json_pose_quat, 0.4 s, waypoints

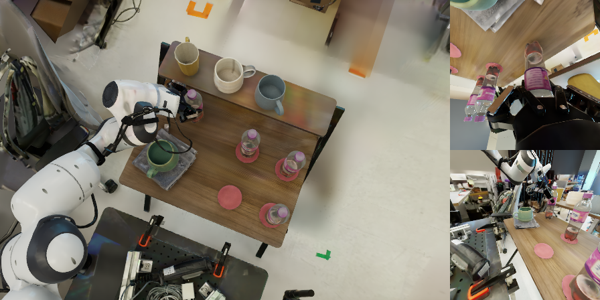R 751 174 160, 45 -43 -78, 71 70 1, 60. Camera 391 -90 1264, 22 10 -97, 40 -91 0
{"arm": {"position": [0.751, 0.174, 0.160], "rotation": [0.307, 0.366, 0.870, -0.120], "gripper": 0.060}}

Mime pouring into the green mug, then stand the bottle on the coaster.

{"arm": {"position": [0.709, 0.209, 0.183], "rotation": [0.172, 0.405, 0.897, -0.046], "gripper": 0.019}}
